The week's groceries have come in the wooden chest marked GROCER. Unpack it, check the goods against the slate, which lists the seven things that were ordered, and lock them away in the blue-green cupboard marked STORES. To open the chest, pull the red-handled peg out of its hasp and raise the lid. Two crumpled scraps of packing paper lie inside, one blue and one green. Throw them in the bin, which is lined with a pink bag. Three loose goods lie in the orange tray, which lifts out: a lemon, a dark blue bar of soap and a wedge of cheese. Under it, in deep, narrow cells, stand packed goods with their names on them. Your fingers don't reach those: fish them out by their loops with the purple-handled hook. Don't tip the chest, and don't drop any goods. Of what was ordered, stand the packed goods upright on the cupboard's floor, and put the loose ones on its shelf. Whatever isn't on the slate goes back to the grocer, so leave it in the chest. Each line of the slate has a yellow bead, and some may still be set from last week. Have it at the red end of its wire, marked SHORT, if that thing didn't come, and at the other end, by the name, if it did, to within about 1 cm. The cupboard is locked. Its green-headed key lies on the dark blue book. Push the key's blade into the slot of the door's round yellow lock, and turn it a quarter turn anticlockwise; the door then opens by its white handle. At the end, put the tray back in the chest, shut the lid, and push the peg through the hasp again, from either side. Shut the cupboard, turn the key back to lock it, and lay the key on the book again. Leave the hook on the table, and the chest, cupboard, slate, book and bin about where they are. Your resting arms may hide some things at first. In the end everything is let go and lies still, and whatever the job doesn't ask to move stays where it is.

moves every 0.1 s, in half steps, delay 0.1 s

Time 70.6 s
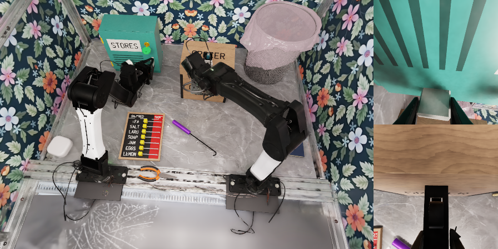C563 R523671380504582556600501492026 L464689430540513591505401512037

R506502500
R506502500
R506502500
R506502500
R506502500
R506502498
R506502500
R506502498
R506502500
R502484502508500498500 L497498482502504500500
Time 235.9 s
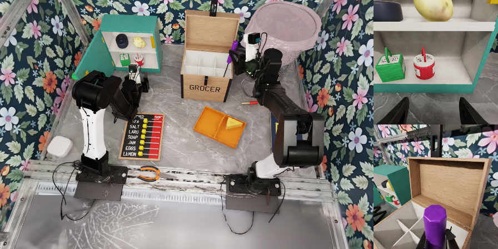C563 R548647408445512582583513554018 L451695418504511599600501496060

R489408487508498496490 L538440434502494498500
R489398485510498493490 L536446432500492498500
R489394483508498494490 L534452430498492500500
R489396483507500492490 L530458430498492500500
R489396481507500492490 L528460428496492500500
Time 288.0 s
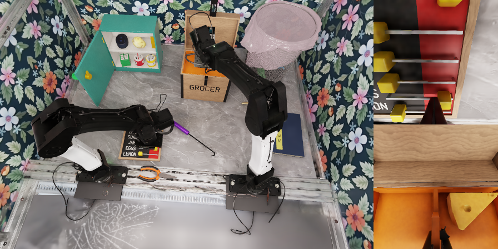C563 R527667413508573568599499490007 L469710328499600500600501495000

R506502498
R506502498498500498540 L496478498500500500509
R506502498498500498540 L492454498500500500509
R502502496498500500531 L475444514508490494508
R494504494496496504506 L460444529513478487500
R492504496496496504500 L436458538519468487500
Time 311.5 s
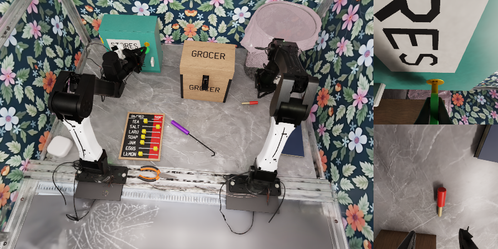C563 R585696391491600500505501400048 L460666427555502584501400502008

L519498513
L519496515
L519498515
L519498515
R500500502502500500492 L511498511500504498490
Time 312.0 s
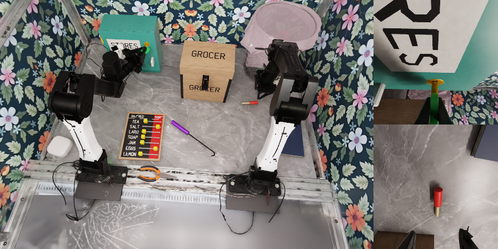C563 R585696390491600499505500400048 L460666427555502584501400502008

R500500502502500500492 L505500510
L505500510501504514493
L505500510502504532493
L506500508501506544493
L505500510499504552493
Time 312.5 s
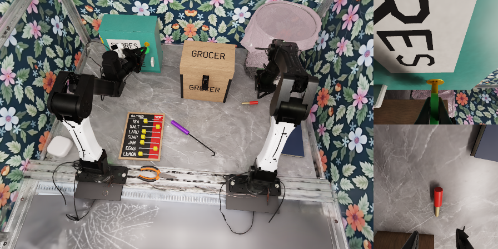C563 R585696390491600499505500400041 L460666427555507583512401500007

L505502510499504554493
L505502510499502556493
L504502508499500556493
L504502508500500558493
R504512496 L502500508500500558493
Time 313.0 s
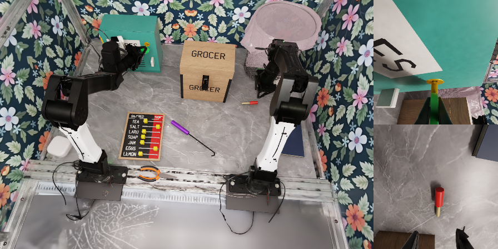C563 R585696391491600500505501400041 L460666427552524582544410499007

R506524494500504500500 L502500508500500558493
R508534494 L502502508500498558493
R510534497502506502500 L502500508502498558493
R508528504 L502500508502498558493
R506524506 L500500508502498558493
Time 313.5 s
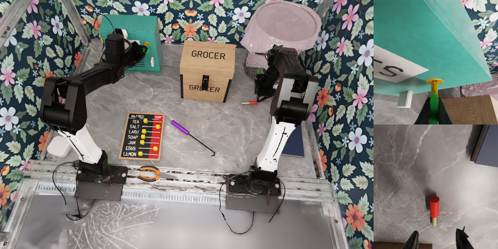C563 R587703389490599499503499400041 L460666427541540582572431498007

R502524506 L500500508502498558493
R500526504 L500500508502498558493
R498526502 L500500508502498558493
R498526502 L499500510504500558493
R498528502500502500500 L499500510504500558493
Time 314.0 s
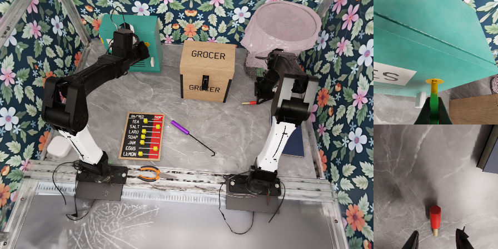C563 R587706389490599501502501400041 L460666427524551582592461498007

R498528500 L499498510504500558493
R496530500 L501498510503500556493
R496530500 L501498510501500554493
R496526500 L501498510503500542493
R496528500 L501498510503500542493
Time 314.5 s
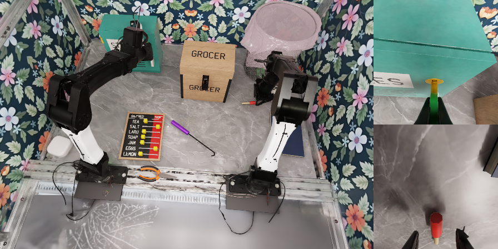C563 R587710389490599502501502400041 L460667427507555583600492497008

R494530498 L501498510503500542493
R494528498 L501498510502498538493
R494522496 L501498510502498526493
R496516498 L500496508501498514493
R496514498 L500496508500498508493
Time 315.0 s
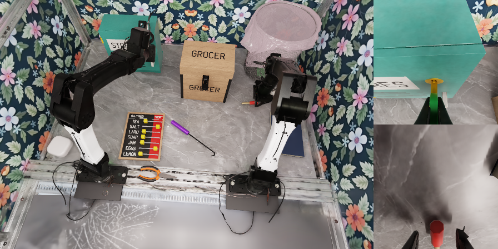C563 R587712390490599503501503400041 L460667427498555584599510495008

R496514496 L502496508
R496514496 L502496508
R496512496 L502496508
R498508496 L502496508
L502496508
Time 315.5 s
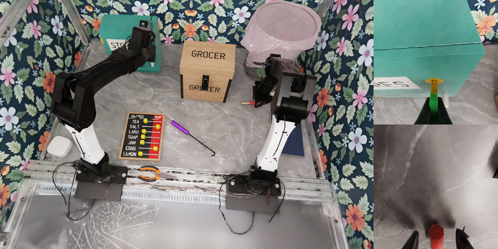C563 R587713389490599501501501400041 L460667427496556583599513496007

L502496508
L502496508
L502496508
L502496508
L502496508
R500500500500500500492 L502496508502500498540
R500500500500500500492 L502496508502500498540
